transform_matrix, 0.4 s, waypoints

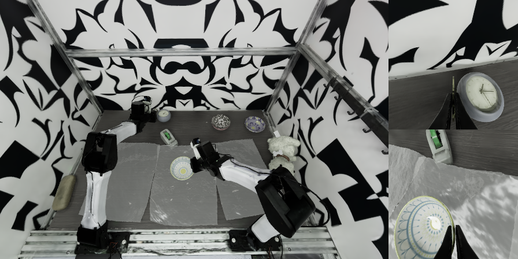R 322 -61 66, 45 44 -78, 42 -87 -26, 5. L 662 185 77, 84 -22 -49, -22 -97 5, 2. Camera -55 -56 800, 62 -1 -78, -1 -100 0
right matrix: 0.791 0.417 0.447 0.322 0.208 -0.871 0.445 -0.061 0.575 -0.259 -0.776 0.066; gripper: 0.005
left matrix: 0.487 -0.221 0.845 0.662 -0.069 -0.974 -0.215 0.185 0.871 0.047 -0.490 0.077; gripper: 0.002

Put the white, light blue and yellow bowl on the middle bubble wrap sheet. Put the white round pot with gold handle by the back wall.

right gripper: 0.000
left matrix: 0.494 -0.232 0.838 0.659 -0.088 -0.972 -0.218 0.181 0.865 0.034 -0.500 0.068; gripper: 0.000
